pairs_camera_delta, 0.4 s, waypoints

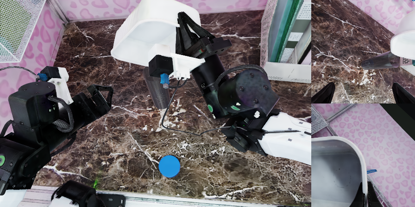R 50 -156 436, -43 -90 8, 49 -31 -81, 5. L -146 -12 574, 35 -43 83, 76 -39 -52, 92. Camera 710, -16 -43 -89

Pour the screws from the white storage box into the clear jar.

R: position x=+13 y=-24 z=-14 rotation rx=-10.7 ry=-1.4 rz=+3.6 grip=-5 | L: position x=+35 y=+41 z=+22 rotation rx=-12.9 ry=-2.8 rz=+5.8
